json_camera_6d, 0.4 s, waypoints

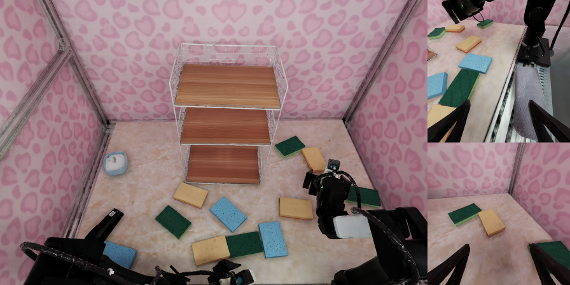R 405 117 910, 35 -49 80, 94 19 -29, 94. L 86 399 708, 80 7 60, 37 73 -58, 94. Camera 885, -1 -64 -77
{"right": {"position": [0.405, 0.117, 0.910], "rotation": [0.007, -0.851, -0.525, 0.938, 0.188, -0.292], "gripper": 0.094}, "left": {"position": [0.086, 0.399, 0.708], "rotation": [0.477, -0.680, -0.556, 0.367, 0.730, -0.577], "gripper": 0.094}}

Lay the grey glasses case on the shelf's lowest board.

{"right": {"position": [0.405, 0.117, 0.910], "rotation": [0.007, -0.851, -0.525, 0.938, 0.188, -0.292], "gripper": 0.094}, "left": {"position": [0.111, 0.416, 0.687], "rotation": [0.457, -0.672, -0.582, 0.308, 0.734, -0.605], "gripper": 0.094}}
